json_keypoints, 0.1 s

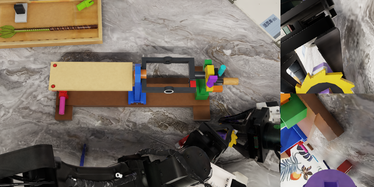R 215 -212 64, 28 81 -51, -64 -24 -73, 40. L 188 -195 82, 54 -73 -41, -40 21 -89, 63. Camera -4 -6 834, 36 -2 -93, 1 -100 3
{"right": {"points": [181.3, -309.3, 125.8, 234.3, -204.9, 86.1, 196.3, -219.3, 42.4]}, "left": {"points": [122.7, -106.9, 132.0, 171.2, -186.0, 45.4, 203.9, -203.6, 119.2]}}

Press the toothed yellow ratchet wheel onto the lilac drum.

{"right": {"points": [178.9, -308.1, 124.8, 217.6, -206.7, 72.5, 204.7, -211.3, 58.0]}, "left": {"points": [115.6, -100.9, 139.3, 172.4, -182.1, 68.4, 189.4, -191.8, 105.5]}}
